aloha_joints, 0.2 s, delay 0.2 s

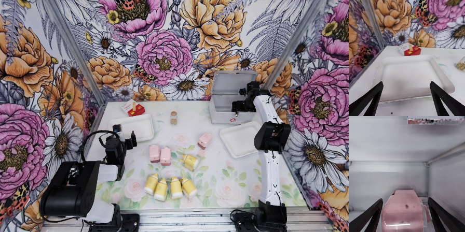R joints -8 154 150 -63 -3 -7, 596 -374 73, 40 0 -92, 0 -100 -1, 88. L joints 0 90 19 55 -6 -1, 389 323 116, 95 11 -28, 11 -99 -1, 93. Camera -62 58 798, 65 -1 -76, -1 -100 0
[0.006, 1.574, 0.337, 0.956, -0.105, -0.020, 1.00, -0.136, 2.691, 2.625, -1.096, -0.059, -0.130, 0.94]

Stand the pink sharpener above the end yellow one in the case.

[0.006, 1.574, 0.337, 0.956, -0.105, -0.020, 1.00, -0.137, 2.675, 2.613, -1.095, -0.067, -0.128, 0.93]
